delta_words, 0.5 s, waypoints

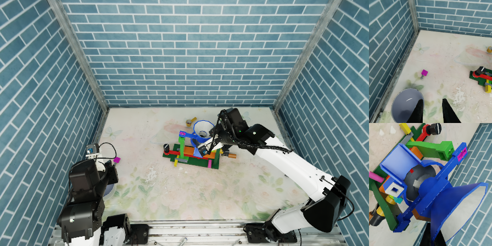R 123 637 453, -36 75 55, -50 -66 56, 5. L -283 609 310, -18 52 83, 98 -1 21, 26. Camera 903, 1 77 64, 100 -1 0

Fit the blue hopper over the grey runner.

R left 2 down 1 near 1 tipnear 1 tipright 2 close 5 L right 0
